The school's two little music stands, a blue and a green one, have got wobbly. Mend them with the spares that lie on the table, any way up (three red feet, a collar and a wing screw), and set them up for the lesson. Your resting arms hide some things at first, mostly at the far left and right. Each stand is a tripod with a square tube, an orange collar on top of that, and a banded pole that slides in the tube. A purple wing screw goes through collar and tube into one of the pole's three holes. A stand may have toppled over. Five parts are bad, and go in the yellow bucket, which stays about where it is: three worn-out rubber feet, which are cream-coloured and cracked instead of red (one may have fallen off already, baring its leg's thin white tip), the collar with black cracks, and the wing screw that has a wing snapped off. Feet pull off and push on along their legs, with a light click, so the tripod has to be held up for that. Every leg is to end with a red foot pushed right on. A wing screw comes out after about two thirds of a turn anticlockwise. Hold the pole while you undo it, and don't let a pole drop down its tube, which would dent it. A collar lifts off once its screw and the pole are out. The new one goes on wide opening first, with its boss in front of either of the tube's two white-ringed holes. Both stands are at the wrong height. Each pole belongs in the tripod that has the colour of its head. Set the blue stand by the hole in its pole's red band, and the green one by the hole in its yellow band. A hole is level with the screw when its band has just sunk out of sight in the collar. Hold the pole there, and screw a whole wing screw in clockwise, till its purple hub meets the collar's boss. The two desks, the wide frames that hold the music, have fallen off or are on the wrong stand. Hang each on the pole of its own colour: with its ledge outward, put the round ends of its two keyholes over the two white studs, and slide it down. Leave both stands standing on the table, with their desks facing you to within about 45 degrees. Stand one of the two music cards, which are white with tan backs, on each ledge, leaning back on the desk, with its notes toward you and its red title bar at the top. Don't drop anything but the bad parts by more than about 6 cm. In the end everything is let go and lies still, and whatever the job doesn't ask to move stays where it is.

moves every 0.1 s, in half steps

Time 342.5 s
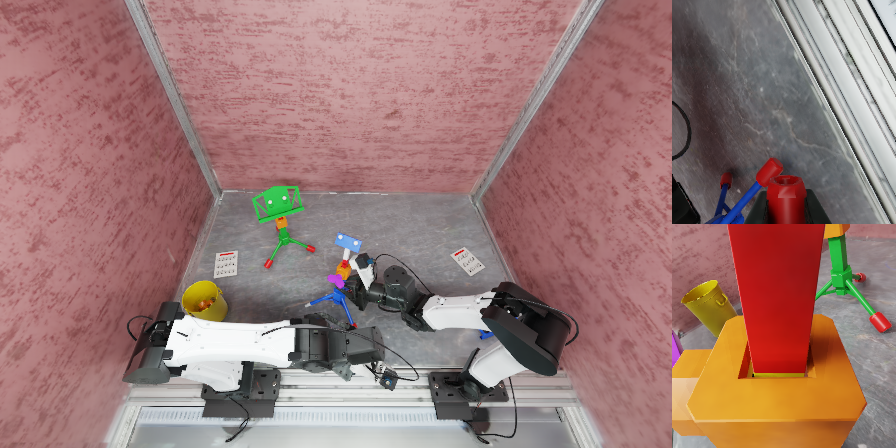C551 R503684342412529537546533583020 L518679297542587524456543421021

R486378522525526539490 L435486512485490486490
R499378537528528539490 L450498516480492485490
R504378544528528539490 L449506521475492486490
R506378543529526538490 L451504517474496484490
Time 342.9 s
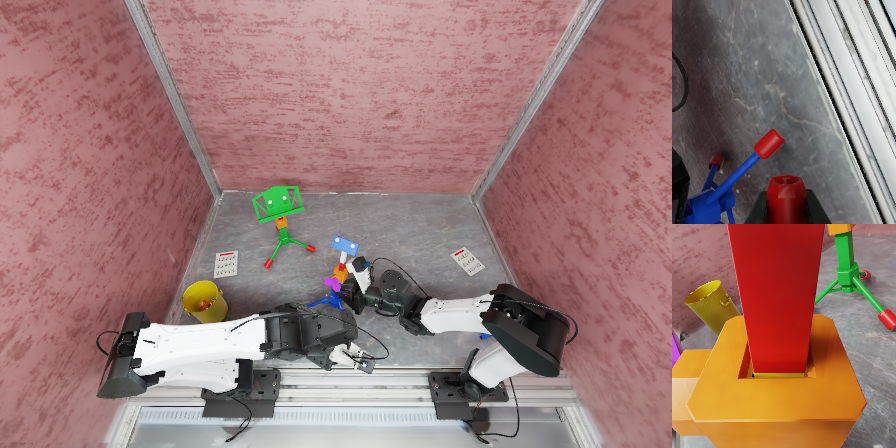C551 R502684340412529539547534581020 L508681301544588519464537414021

R504378541529522538490 L448500520473498480490
R503378539529522538490 L440504523472500478490
R501384536528520536490 L444504518473502480490
R499396530526516533490 L444506515473504480490
